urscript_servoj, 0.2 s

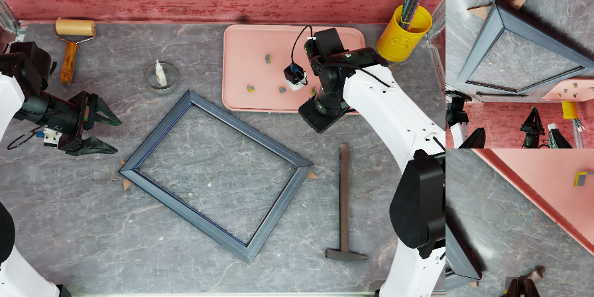R joints 15 117 97 -62 6 -24, 410 -210 94, 16 -8 -98, 61 -77 17, 2. L joints 5 107 88 -76 42 -83, 340 222 151, -1 -66 -75, 100 0 -1, 54. Camera 15 13 836, 40 -1 -92, 0 -100 1
servoj([0.2653, 2.0334, 1.6893, -1.0882, 0.1067, -0.4138]) # right
rq_move(248) # right
servoj([0.0930, 1.8757, 1.5424, -1.3215, 0.7244, -1.4432]) # left
rq_move(100) # left

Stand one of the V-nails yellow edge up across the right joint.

servoj([0.3612, 2.1424, 1.8387, -1.4552, 0.1656, -0.4897]) # right
rq_move(255) # right
rq_move(99) # left
